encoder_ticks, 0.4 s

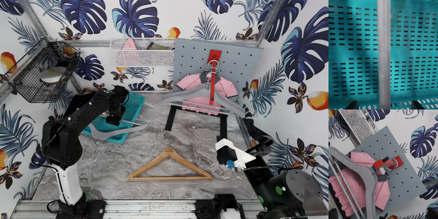R joints 2 22 61 -38 -13 -56, 165 -263 423, 97 25 2, 12 -55 83, 93. L joints -19 117 102 -65 -15 -94, 423 206 116, 24 20 -95, 95 -26 19, 53. Camera -55 -61 798, 63 0 -78, 0 -100 0
2067,2293,2745,1617,1902,1411,93,1826,3374,3203,1310,1874,979,53

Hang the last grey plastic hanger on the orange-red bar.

2067,2293,2745,1617,1902,1411,93,1826,3374,3203,1310,1874,979,0
